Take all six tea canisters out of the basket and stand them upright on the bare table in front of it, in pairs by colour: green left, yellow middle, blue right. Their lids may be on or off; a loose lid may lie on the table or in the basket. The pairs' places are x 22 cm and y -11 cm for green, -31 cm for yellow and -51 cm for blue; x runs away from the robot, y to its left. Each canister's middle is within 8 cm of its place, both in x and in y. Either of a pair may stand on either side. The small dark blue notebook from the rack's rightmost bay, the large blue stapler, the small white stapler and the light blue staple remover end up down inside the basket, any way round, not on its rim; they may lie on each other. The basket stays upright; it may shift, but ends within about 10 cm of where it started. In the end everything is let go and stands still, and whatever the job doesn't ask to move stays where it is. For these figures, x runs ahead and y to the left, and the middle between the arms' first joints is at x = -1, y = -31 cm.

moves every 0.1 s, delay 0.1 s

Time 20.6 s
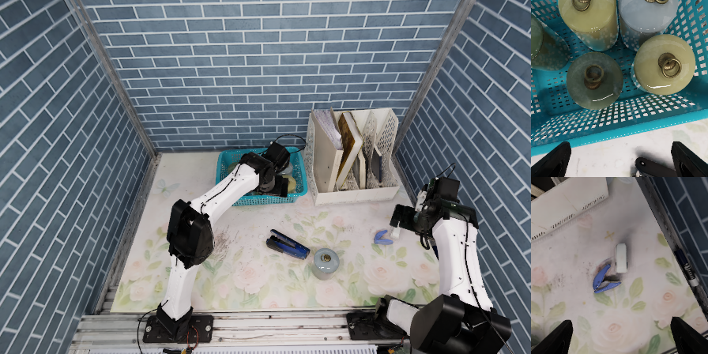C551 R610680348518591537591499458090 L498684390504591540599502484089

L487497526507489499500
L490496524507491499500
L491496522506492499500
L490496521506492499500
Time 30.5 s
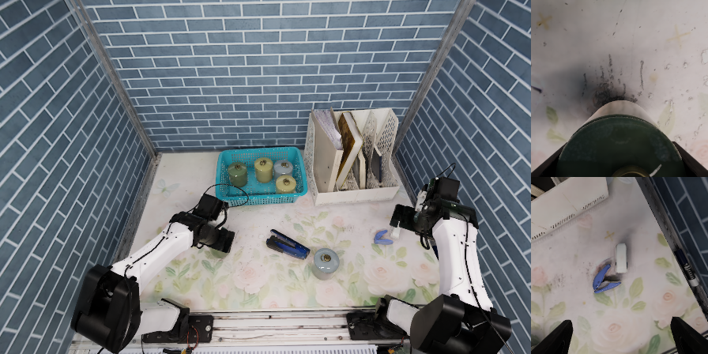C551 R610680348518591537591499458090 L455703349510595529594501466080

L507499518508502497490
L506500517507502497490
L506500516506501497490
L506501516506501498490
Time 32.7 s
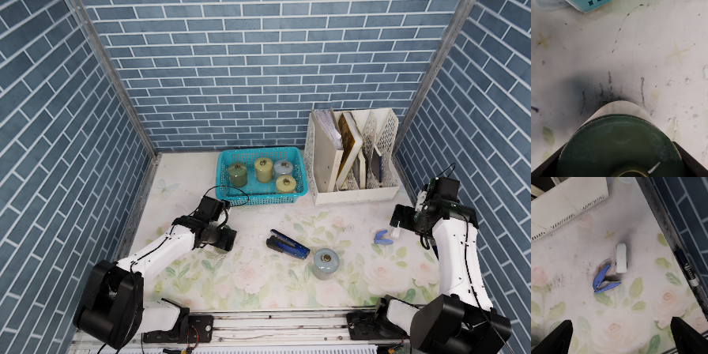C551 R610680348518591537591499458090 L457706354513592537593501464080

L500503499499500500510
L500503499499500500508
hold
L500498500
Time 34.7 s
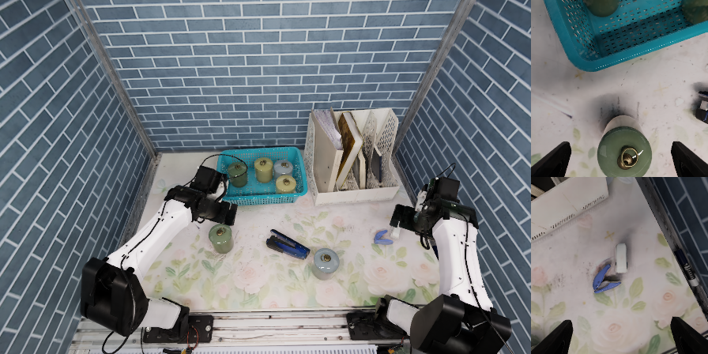C551 R610680348518591537591499458090 L459683365512591540596500473089

L503491543508489499500
L504492552509487499500
L503493542507489500500
L504493542508489500500
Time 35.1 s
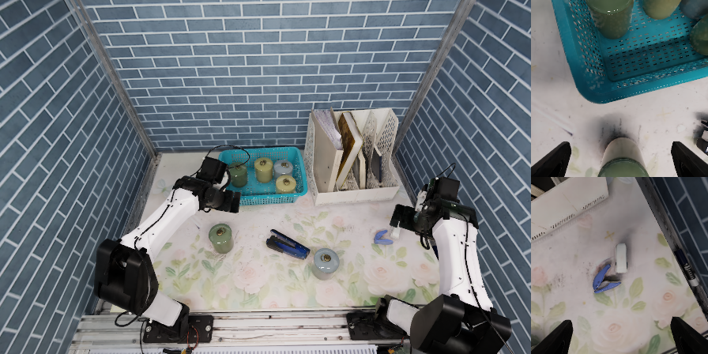C551 R610680348518591537591499458090 L460683376509589545598500481089

L505493544508489500500
L508494552509488500500
L506495541508490500500
L505496541508489500500
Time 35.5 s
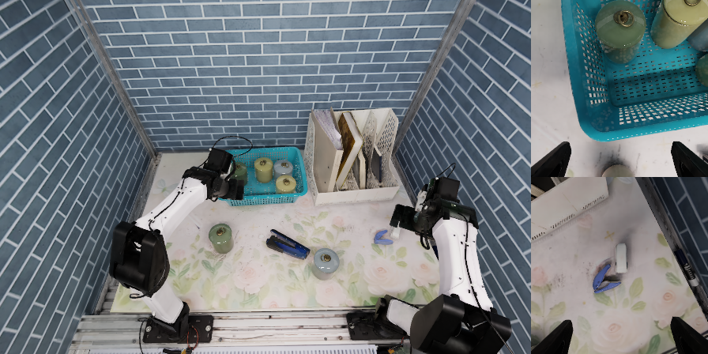C551 R610680348518591537591499458090 L462683388505587550599500490089

L505496542508489501500
L507495552509487501500
L505497541507490501500
L505500539507490501500
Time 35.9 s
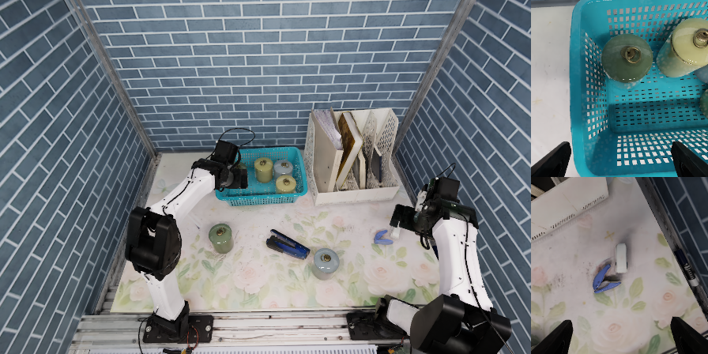C551 R610680348518591537591499458090 L463684401500584555600500499089

L505500539507490501500
L506500544507490501500
L505501537506491501500
L503502530505492502500
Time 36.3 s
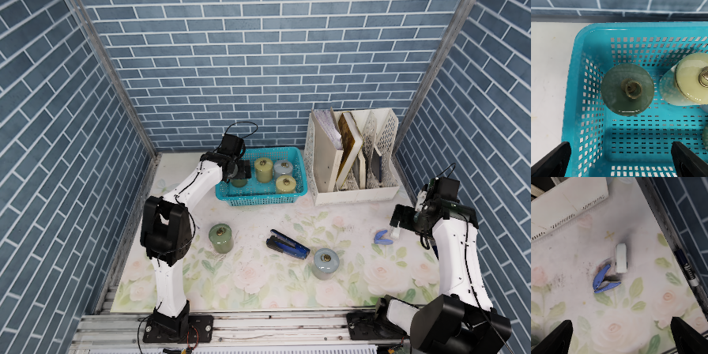C551 R610680348518591537591499458090 L465684411497581558600500506089

L501501525504493502500
L501500523504494502500
L500503519503494502500
L499504515502495502500
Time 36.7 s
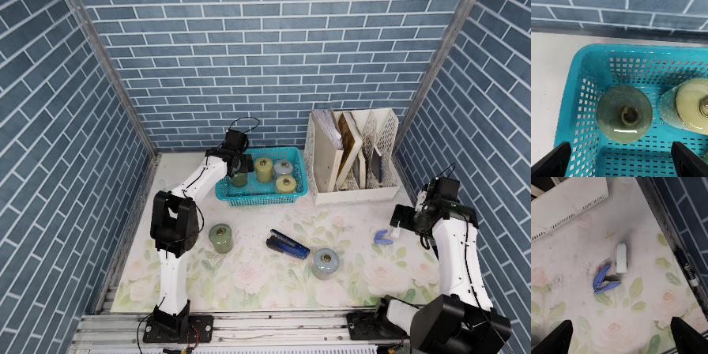C551 R610680348518591537591499458090 L466685419493579561599500511089

L499504514501495502500
L499504513501496502500
L500504512501496502500
L500506510500496502500
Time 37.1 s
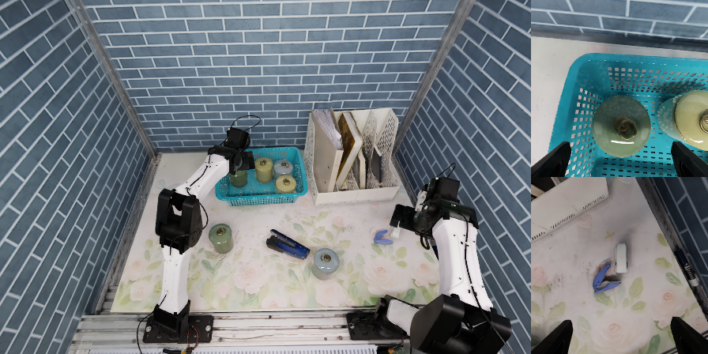C551 R610680348518591537591499458090 L466685423492578562599499513089

L499505509500496502500
L499505506500497502500
L498504503500497503500
L498504503500497503500
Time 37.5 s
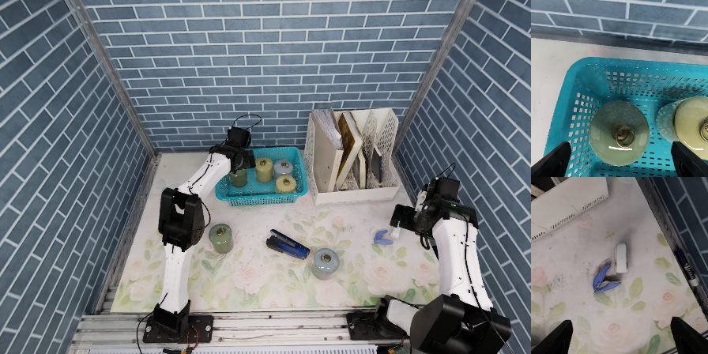C551 R610680348518591537591499458090 L467686425492578562599499514089

L498503503500497502500
L499504503500498502500
L499504502
L500503501
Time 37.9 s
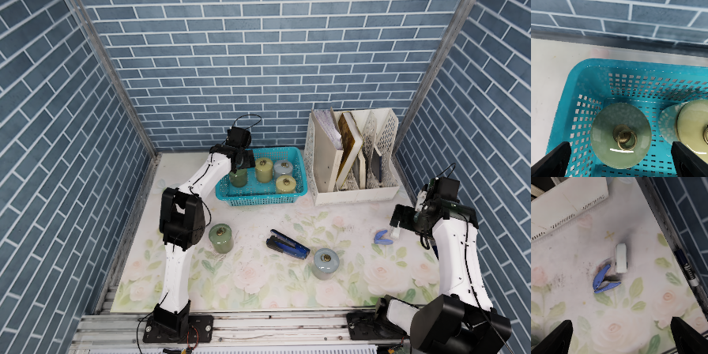C551 R610680348518591537591499458090 L466687426490578562599500516089

hold
hold
hold
hold
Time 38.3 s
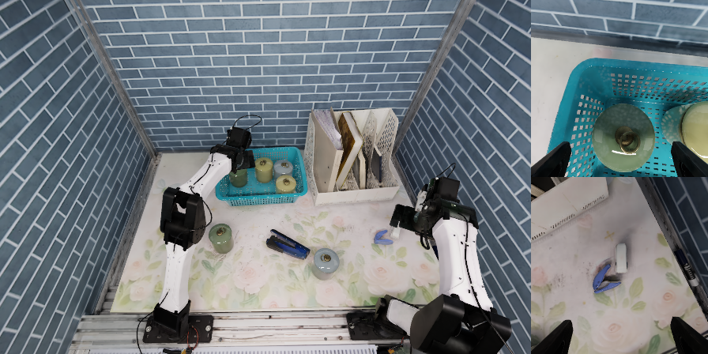C551 R610680348518591537591499458090 L466687426488578562599501517089

hold
L500501502
L501503504
L501511506499500500500
L502518508
L502524506
L502525505499500499500
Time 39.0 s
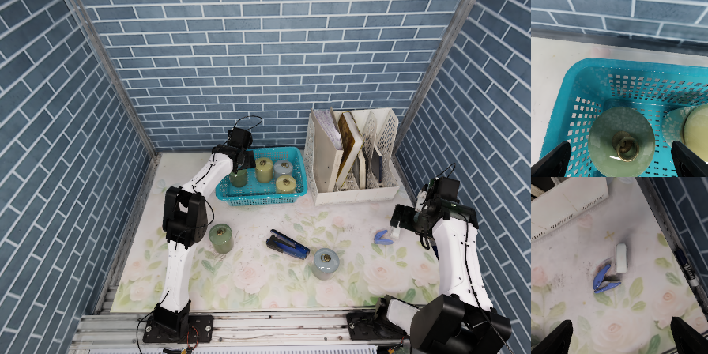C551 R610680348518591537591499458090 L466690427488578561599502517089

L502523504
L501523502
L501523501
L501521501
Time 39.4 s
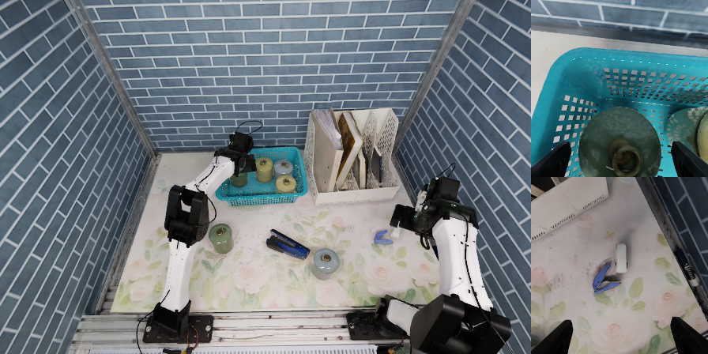C551 R610680348518591537591499458090 L466696428488579561599502517089

L501517502
L501516502
L501516501
L501515500
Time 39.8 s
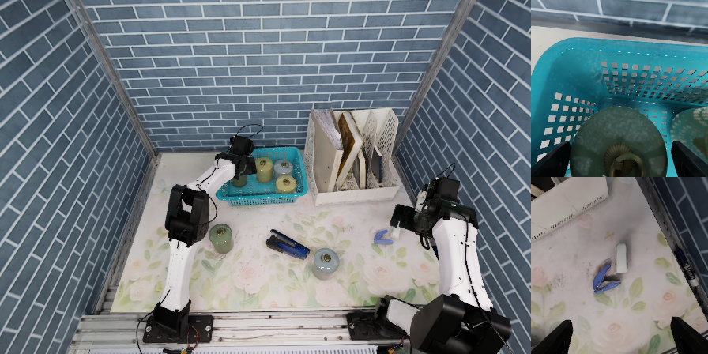C551 R610680348518591537591499458090 L467699428488578561599502517089

L500516500
L500516500
L500514500
L500512499
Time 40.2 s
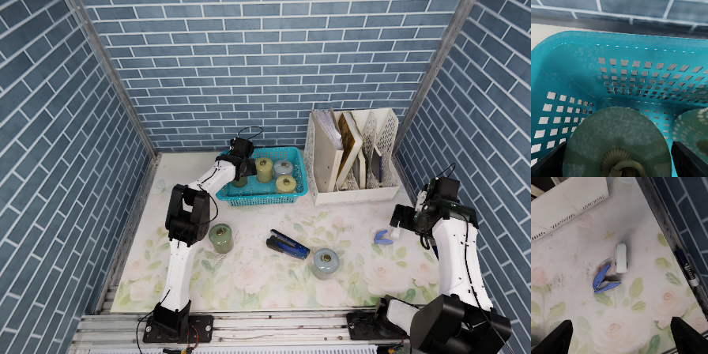C551 R610680348518591537591499458090 L467702428488578561599502517089

L500509499
L500508499
L500508499
L500508499
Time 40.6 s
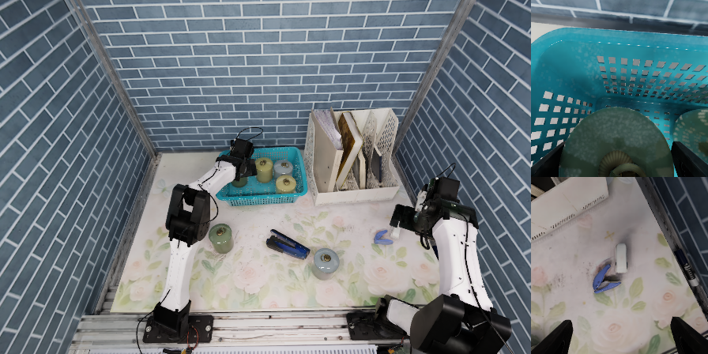C551 R610680348518591537591499458090 L467703429488578561599502517089

L500507498
L500505499
L500502500
hold
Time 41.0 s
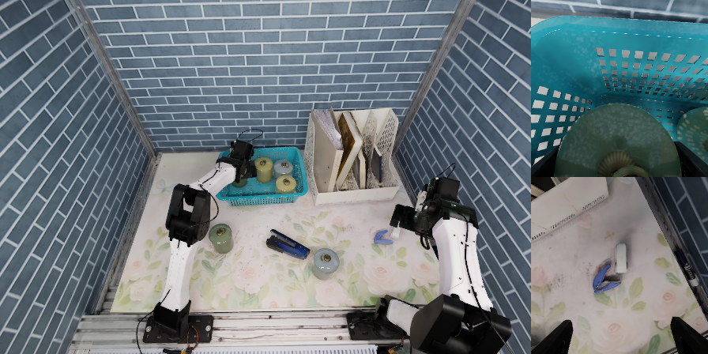C551 R610680348518591537591499458090 L467704428488578561599502517089

hold
hold
hold
hold
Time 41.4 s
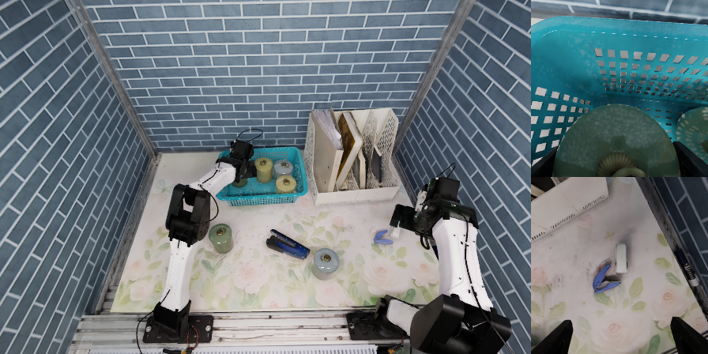C551 R610680348518591537591499458090 L467704428489578561599501517089

hold
hold
L500500500500500501477
L500500500500500501477
L501500500500500500486
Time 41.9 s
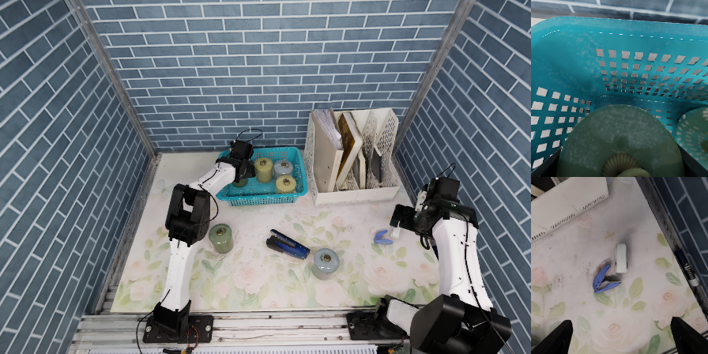C551 R610680348518591537591499458090 L466704428489578561599501517080

L501500500500500501486
L501500500500500501486
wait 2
L500495500
L500490500
L499478500
L499467499
L498449496501503500490
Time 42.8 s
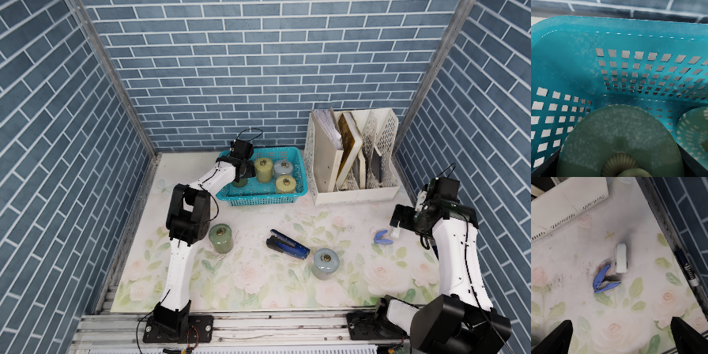C551 R610680348518591537591499458090 L466704428488580559599502517080

L499431495503507499490
L498415489505514498490
L499421491507512497490
L497429495509509497490
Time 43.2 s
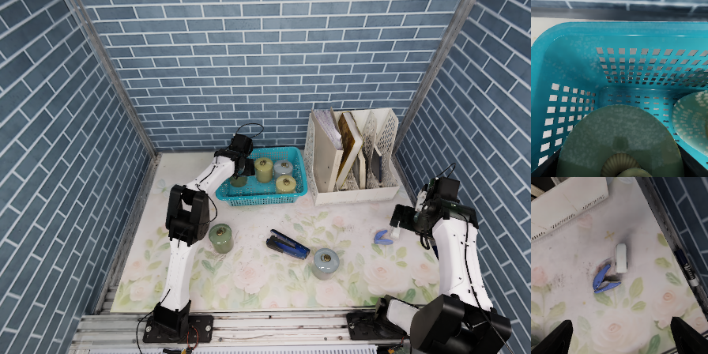C551 R610680348518591537591499458090 L466698424491584554599505510080

L497418492511512497490
L498415479510515497490
L499421480510513496490
L499429487511508496490
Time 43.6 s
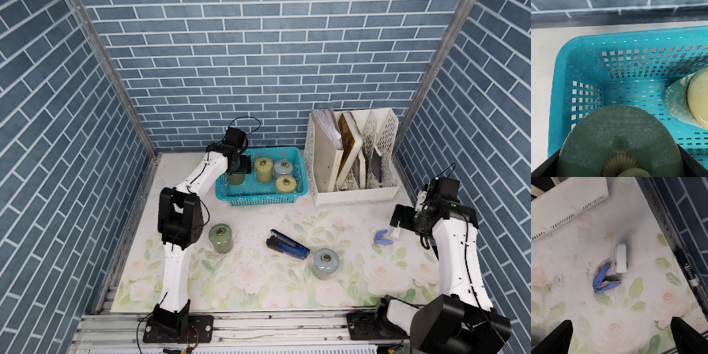C551 R610680348518591537591499458090 L465688420497585553600504500080

L499431479511509496490
L500448468508509497490
L501452456507509497490
L503450453509508497490
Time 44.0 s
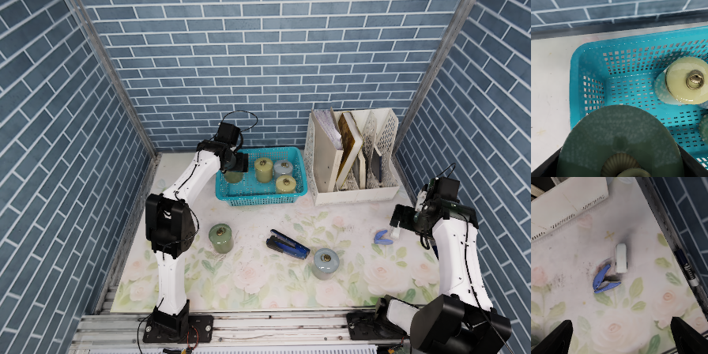C551 R610680348518591537591499458090 L464679413501584554600503493080

L505451467511506496490
L507455468511506496490
L507460466511506496490
L505464459510507496490
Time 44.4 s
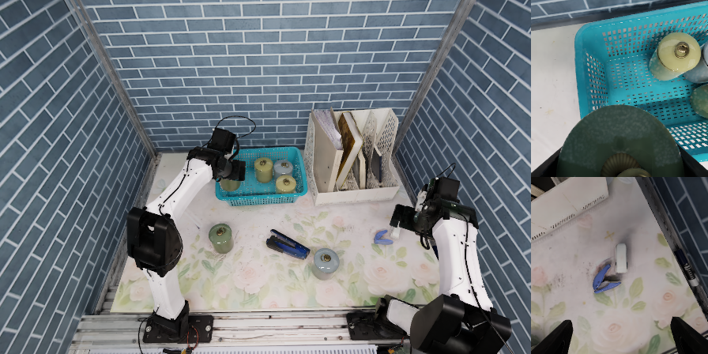C551 R610680348518591537591499458090 L463674401503584554599503489080

L505462470511506495490
L505460472512506495490
L505463470512506495490
L505469460510507496490
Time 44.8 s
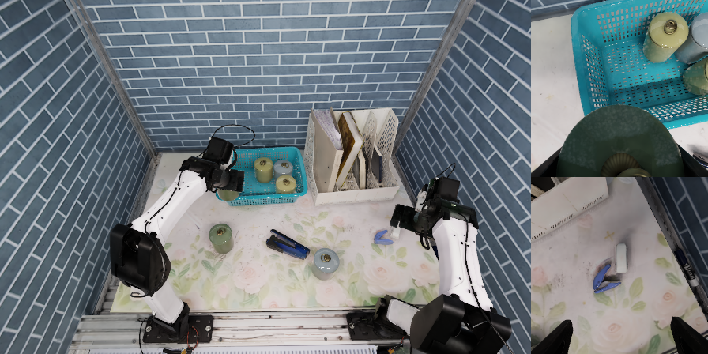C551 R610680348518591537591499458090 L463672388506584554599503484080

L505469469510506495490
L505469469510506495490
L504474466510506495490
L504478458509507496490
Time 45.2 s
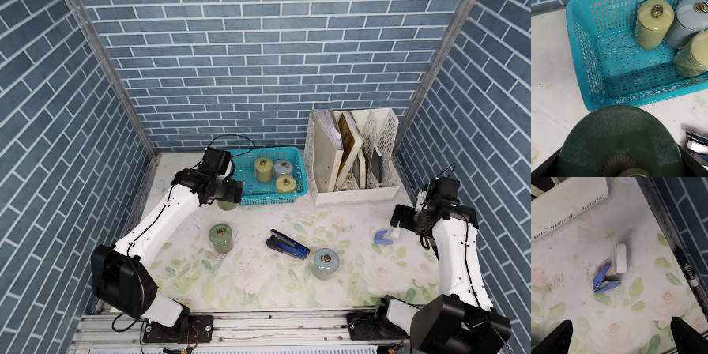C551 R610680348518591537591499458090 L464670376509584554598502480080

L504477468509506496490
L503476469509505496490
L502481467508505496490
L502486458507505496490
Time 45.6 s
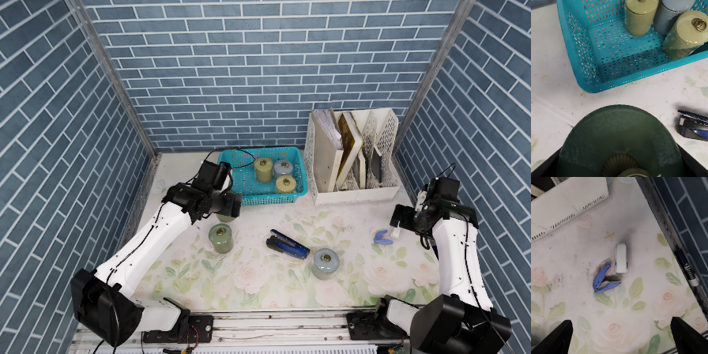C551 R610680348518591537591499458090 L464669365513583555597502474080

L501485467507504496490
L499486468508503496490
L499490468508502496490
L499495461507503496490
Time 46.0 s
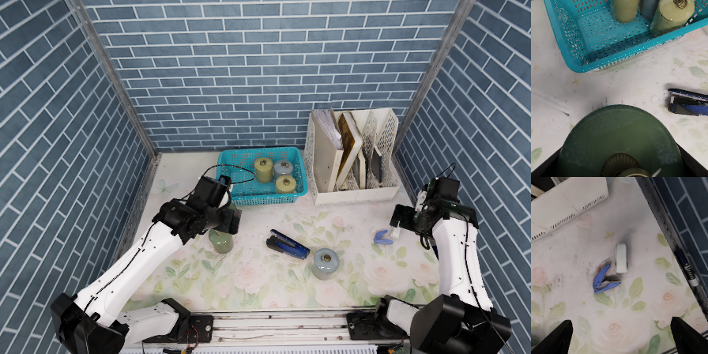C551 R610680348518591537591499458090 L465670352517583554595502468080

L500491470507502496490
L498494473507501495490
L497500472507501496490
L498503472506501496490
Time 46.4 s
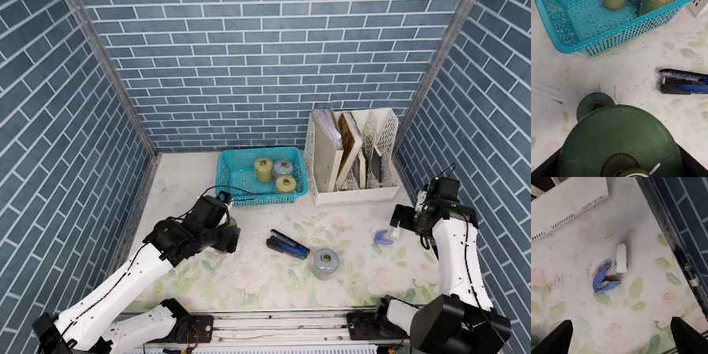C551 R610680348518591537591499458090 L466672341520582554593502462080

L499507472506502495490
L498511476506501495490
L498512481506500495490
L499516487506500494490
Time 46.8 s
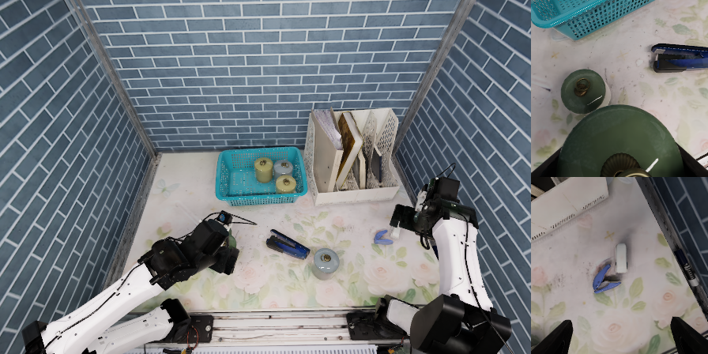C551 R610680348518591537591499458090 L465680329522583551590503456080

L500520494507499494490
L501518498507499494490
L504519505507500493490
L507517513509500491490
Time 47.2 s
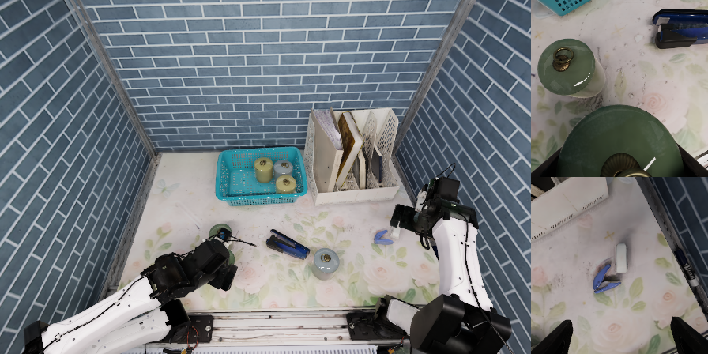C551 R610680348518591537591499458090 L463691324521584549589505454080

L508515516509500491490
L510512517508501491490
L513505517508503490490
L515502517509503490490
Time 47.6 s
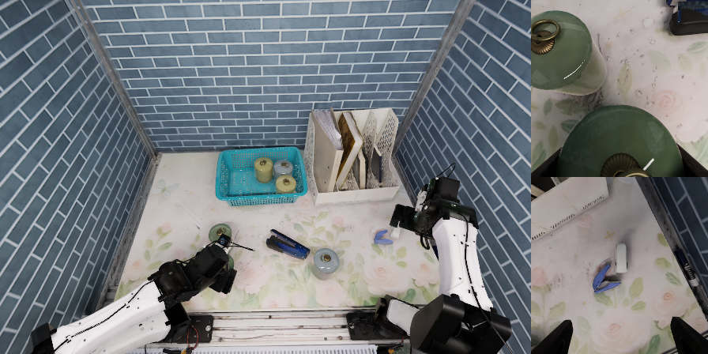C551 R610680348518591537591499458090 L461701325520584550589505456080

L514498515508504491490
L514496512508504492490
L513494511508503492490
L512496509507502492490
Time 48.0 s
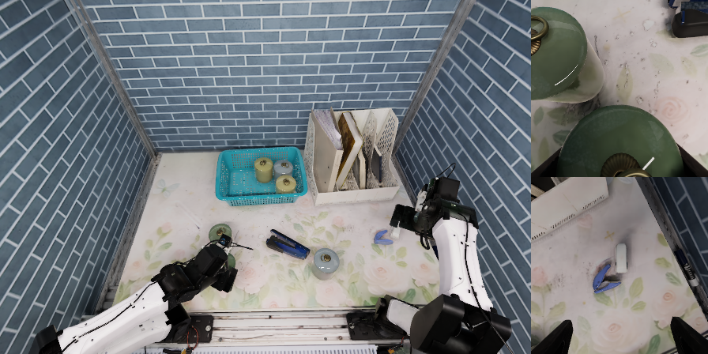C551 R610680348518591537591499458090 L462705327523582552589503454080

L510497507506502493490
L508500505505502495490
L506503504504502496490
L505504503503501496490
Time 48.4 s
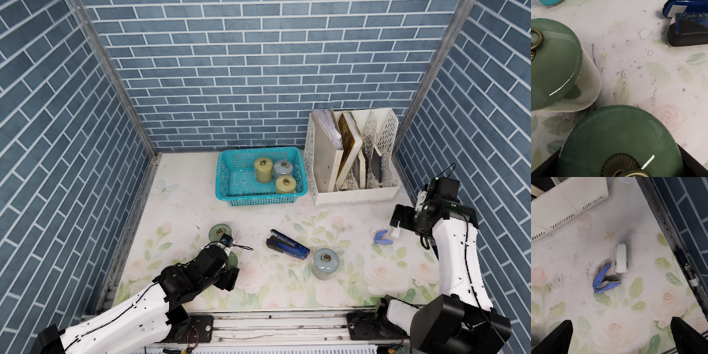C551 R610680348518591537591499458090 L464705329526580554589502454080

L503504501502501497490
L502503499
L501503498
L501503498
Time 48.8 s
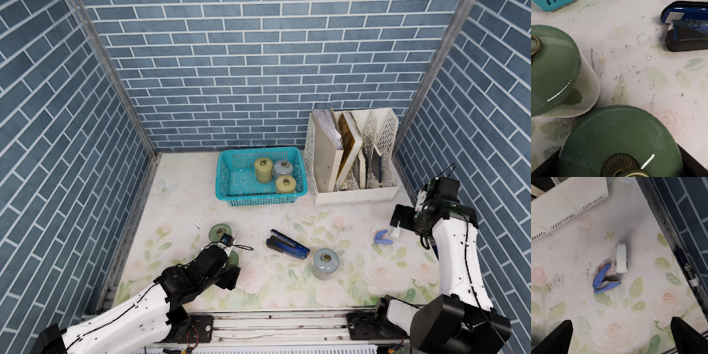C551 R610680348518591537591499458090 L465706330528578556589501454080

L500504499
L500503499
L501503498
L500503498
L500504498
L500503498
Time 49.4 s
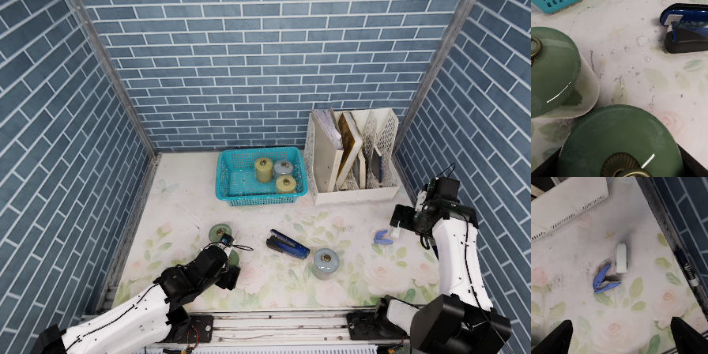C551 R610680348518591537591499458090 L465705330529577557589501454080

L500504498
L500504497
L500504497499501500514
L499504497499501500510
